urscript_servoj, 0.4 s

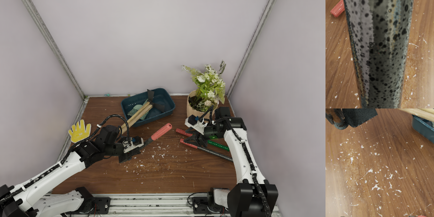R joints -2 74 70 -72 -55 -68, 244 -177 243, 18 82 -55, 96 -26 -7, 50. L joints -38 63 48 -31 22 32, 205 62 178, 27 -69 -67, -96 -24 -14, 21. Camera -127 -70 883, 65 1 -76, 0 -100 -1
servoj([-0.0417, 1.2864, 1.2177, -1.2636, -0.9635, -1.1910]) # right
rq_move(118) # right
servoj([-0.6696, 1.1057, 0.8403, -0.5398, 0.3885, 0.5591]) # left
rq_move(196) # left

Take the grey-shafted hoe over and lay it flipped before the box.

servoj([-0.1160, 1.3415, 1.2585, -1.3909, -0.7271, -1.3314]) # right
rq_move(117) # right
servoj([-0.7360, 1.1823, 0.9282, -0.7331, 0.2402, 0.6331]) # left
rq_move(255) # left
